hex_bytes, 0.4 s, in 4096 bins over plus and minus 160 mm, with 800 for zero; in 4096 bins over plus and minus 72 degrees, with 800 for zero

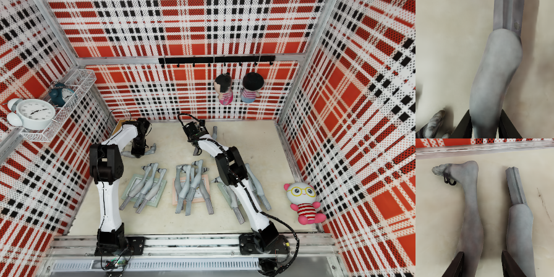R -40 833 686, 15 74 66, 98 -5 -17, 44. L -413 827 573, -33 94 1, -11 -5 99, 26. Camera 876, -1 77 64, 100 2 0

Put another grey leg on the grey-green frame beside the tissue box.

7F48077FC8017FF7F88A88038067F87FF800803EBE
